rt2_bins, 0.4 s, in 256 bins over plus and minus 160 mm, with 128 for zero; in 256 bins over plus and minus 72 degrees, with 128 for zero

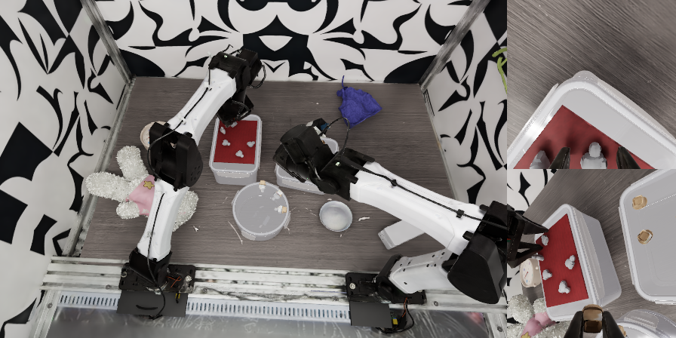R 295 -19 193, 61 35 -71, -28 -74 -61, 12. L 450 128 128, 16 12 -98, 59 -81 -1, 36. Camera -99 29 843, 47 3 -88, 5 -100 -1

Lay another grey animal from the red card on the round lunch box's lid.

0 128 128 128 128 128 128 255 128 129 128 128 128 128 153
